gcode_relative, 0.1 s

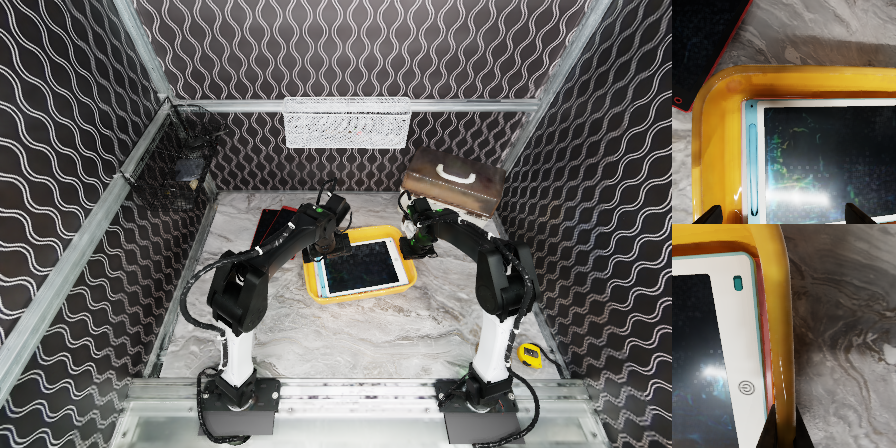R 400 -179 57, 15 14 -98, 16 -98 -11, 8. L 363 84 126, 22 -8 -97, 18 -98 12, 92. Camera -119 58 882, 62 0 -78, 1 -100 0

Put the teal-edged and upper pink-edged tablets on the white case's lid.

T1 G91 G1 X-0.4 Y-0.4 Z-0.6 A0.0 B0.0 C0.0 S0.0
T2 G91 G1 X-0.3 Y0.3 Z-12.9 A0.1 B0.2 C0.0 S93.6
